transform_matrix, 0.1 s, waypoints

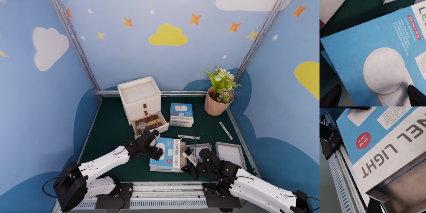R 87 -86 101, 10 77 -63, 70 -51 -51, 0. L 196 73 111, 31 -48 -82, -54 -80 26, 92. Camera -127 59 897, 65 -1 -76, 0 -100 1
right matrix: 0.710 0.697 0.100 0.087 0.388 -0.507 0.769 -0.086 0.587 -0.508 -0.631 0.101; gripper: 0.000
left matrix: 0.782 -0.539 0.314 0.196 -0.360 -0.801 -0.478 0.073 0.509 0.261 -0.820 0.111; gripper: 0.092

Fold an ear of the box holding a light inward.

right matrix: 0.692 0.716 0.097 0.103 0.394 -0.486 0.780 -0.081 0.605 -0.502 -0.618 0.105
left matrix: 0.803 -0.528 0.275 0.186 -0.404 -0.823 -0.400 0.090 0.438 0.210 -0.874 0.089; gripper: 0.093
